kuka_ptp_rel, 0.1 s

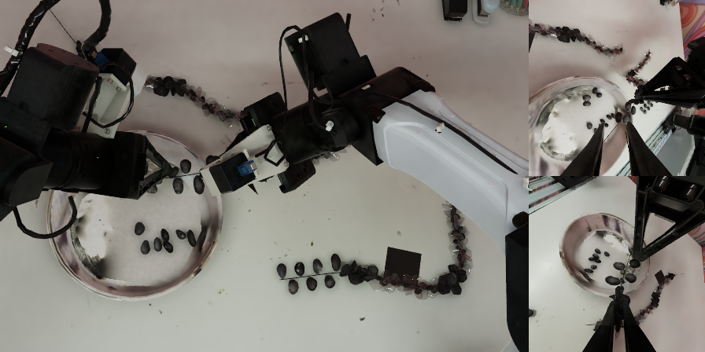R joints 29 103 68 -32 -43 -89, 294 -19 101, -6 73 -68, 82 42 38, 10. L joints -31 85 58 -31 23 -22, 283 66 122, 23 -58 -78, -30 -81 50, 27. Camera 1 2 853, 34 -8 -94, -4 -100 7

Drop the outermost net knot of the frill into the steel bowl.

R: GRIP(0.0)
L: PTP_REL {A1 -0.18, A2 0.50, A3 0.00, A4 0.61, A5 -0.13, A6 -0.16}
L: GRIP(27.6)
